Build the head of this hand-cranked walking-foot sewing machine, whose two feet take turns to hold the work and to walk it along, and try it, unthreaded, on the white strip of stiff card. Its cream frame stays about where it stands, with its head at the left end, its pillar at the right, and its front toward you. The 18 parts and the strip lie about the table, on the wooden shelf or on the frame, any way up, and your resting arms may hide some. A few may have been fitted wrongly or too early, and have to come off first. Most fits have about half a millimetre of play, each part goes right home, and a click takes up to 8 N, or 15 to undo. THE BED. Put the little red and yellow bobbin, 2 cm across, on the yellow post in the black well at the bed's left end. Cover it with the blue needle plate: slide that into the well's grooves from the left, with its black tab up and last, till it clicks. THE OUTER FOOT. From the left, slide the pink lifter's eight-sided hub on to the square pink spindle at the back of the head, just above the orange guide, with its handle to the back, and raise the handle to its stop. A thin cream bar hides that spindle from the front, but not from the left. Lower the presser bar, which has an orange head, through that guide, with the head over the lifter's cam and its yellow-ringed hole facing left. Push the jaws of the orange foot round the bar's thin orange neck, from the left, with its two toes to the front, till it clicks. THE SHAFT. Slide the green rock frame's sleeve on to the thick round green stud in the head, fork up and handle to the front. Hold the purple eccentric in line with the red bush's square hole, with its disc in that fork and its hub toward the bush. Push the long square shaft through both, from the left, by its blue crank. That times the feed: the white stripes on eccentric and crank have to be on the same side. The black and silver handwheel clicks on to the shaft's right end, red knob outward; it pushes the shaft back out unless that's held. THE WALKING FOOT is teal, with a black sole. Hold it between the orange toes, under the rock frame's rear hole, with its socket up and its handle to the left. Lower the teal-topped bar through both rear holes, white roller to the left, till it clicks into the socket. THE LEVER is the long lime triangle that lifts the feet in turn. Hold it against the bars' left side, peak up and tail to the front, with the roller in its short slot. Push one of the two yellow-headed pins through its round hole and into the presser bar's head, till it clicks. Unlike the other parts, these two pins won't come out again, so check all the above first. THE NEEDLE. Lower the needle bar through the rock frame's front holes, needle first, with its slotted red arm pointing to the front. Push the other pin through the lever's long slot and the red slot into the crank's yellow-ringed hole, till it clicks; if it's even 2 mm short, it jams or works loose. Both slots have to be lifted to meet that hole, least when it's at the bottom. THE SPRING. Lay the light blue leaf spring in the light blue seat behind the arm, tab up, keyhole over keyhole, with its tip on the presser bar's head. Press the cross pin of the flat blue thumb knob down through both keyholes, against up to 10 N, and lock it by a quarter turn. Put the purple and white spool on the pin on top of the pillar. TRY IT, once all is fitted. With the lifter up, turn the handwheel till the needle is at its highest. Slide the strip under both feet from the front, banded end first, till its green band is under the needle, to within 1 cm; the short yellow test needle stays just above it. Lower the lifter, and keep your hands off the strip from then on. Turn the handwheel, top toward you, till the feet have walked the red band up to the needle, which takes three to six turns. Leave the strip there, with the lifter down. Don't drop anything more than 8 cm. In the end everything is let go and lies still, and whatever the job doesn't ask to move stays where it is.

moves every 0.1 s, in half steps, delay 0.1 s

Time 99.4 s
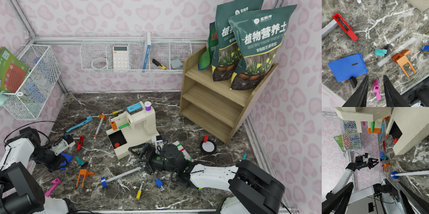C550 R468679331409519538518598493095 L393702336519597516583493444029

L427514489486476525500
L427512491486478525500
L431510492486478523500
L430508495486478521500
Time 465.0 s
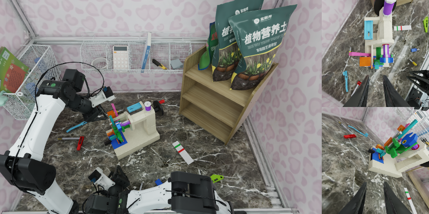C550 R453695327473534590570443543037 L445654368540587528554502416028

L512518522512498498500
L512508522514498497500
L512498520516498497500
L513502514514498497500
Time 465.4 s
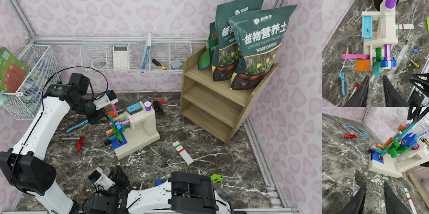C550 R453695327473534590570443543037 L447660369540588527554501416028

L510500512512500498500
L506498511510500498500
L506496511508500499500
L507502507
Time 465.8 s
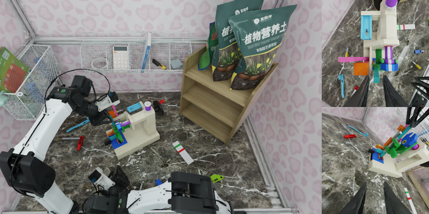C550 R453695327473534590570443543037 L448662370540587528554502416028

L507504503504500499500
L505504503
L503496506506500499500
L503492508508500497500
